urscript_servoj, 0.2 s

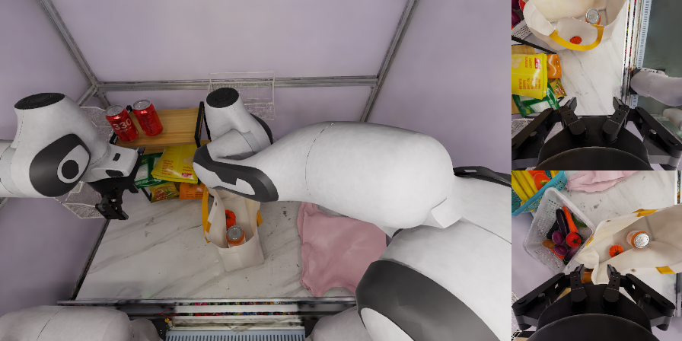R joints 18 -7 17 -129 -4 133 101, 454 1 290, 20 4 -98, -93 31 -18, 49. L joints -1 -47 -3 -153 -2 106 43, 304 277 340, 0 0 -100, -100 1 0, 76. Camera -33 -81 881, 63 1 -77, -1 -100 -2
servoj([0.3179, -0.1209, 0.2957, -2.2487, -0.0694, 2.3163, 1.7573]) # right
rq_move(109) # right
servoj([-0.0260, -0.8164, -0.0491, -2.6694, -0.0378, 1.8512, 0.7426]) # left
rq_move(26) # left

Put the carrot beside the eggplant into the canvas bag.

servoj([0.2919, -0.0759, 0.2493, -2.1911, -0.0145, 2.2624, 1.5885]) # right
rq_move(108) # right
